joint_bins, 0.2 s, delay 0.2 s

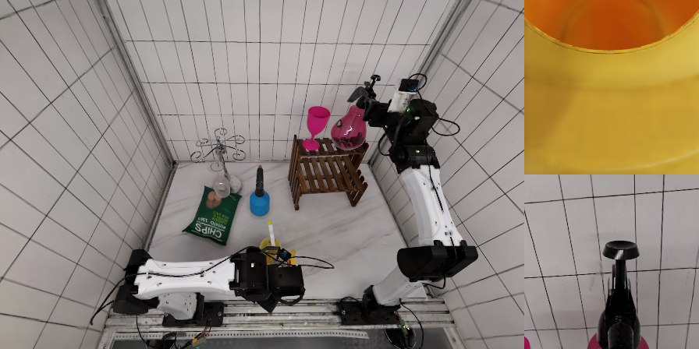R joints -1 96 115 -16 0 5, 502 -307 533, 100 -1 3, 0 -100 -7, 75. L joints -88 78 77 -82 -7 -49, 30 63 203, 12 -12 -99, -63 -78 2, 25. Camera -117 84 894, 65 -2 -76, -1 -100 2

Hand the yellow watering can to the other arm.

128 128 128 128 128 128 204 146 158 152 136 128 134 0
